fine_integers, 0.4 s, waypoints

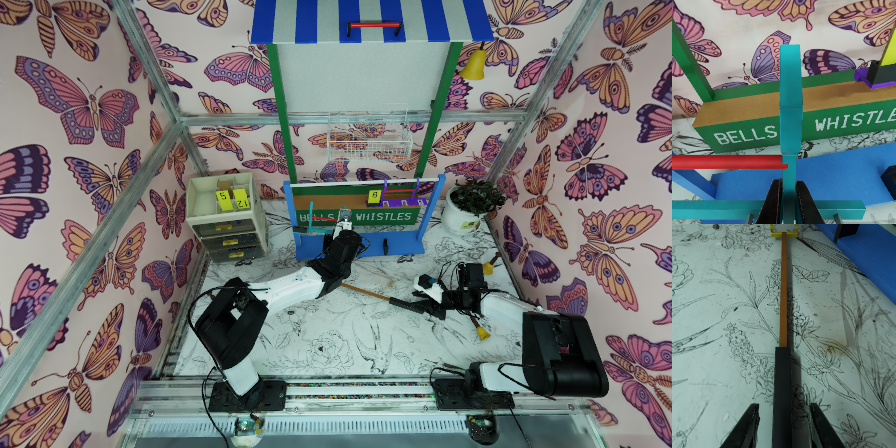R 251 -186 69, 28 76 -59, 94 -34 1, 30. L 419 45 216, 95 -4 -31, -8 -99 -10, 6. Camera -115 62 903, 63 0 -78, -1 -100 -1
25098,-18571,6869,-19798,-13935,-10130,2994,41898,4544,21604,-25038,1946,-18225,647

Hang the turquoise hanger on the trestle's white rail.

25079,-18537,6811,-19777,-13970,-10152,3002,46514,2557,27364,-22137,-391,-21773,0
